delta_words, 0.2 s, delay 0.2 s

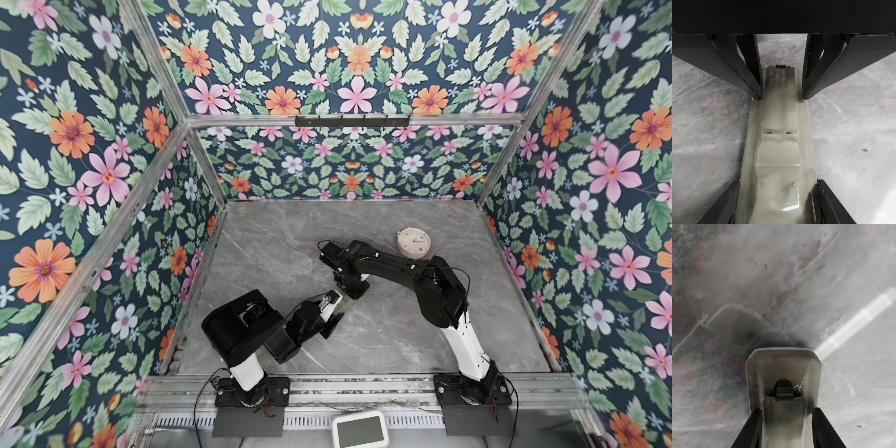R 53 867 412, 6 100 5, 71 -1 -70, 35. L -4 887 359, 60 52 60, 71 0 -71, 49. Camera 901, 0 77 64, 100 0 0

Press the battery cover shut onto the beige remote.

R right 5 up 15 away 9 tipnear 3 tipleft 3 open 1 L right 0 tipaway 0 close 43
